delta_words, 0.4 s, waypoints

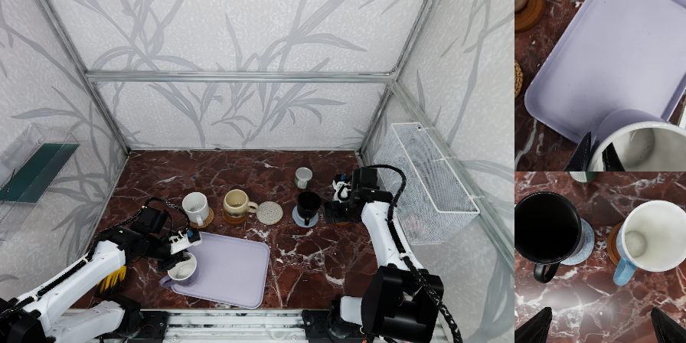R 275 724 424, -6 92 40, 99 0 13, 93. L -226 782 302, 47 87 15, 34 -2 -94, 13. Camera 877, 0 77 64, 100 0 0

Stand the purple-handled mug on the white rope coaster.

R right 0 tipaway 0 open 1 L right 5 up 8 away 5 tipaway 1 tipright 1 close 13
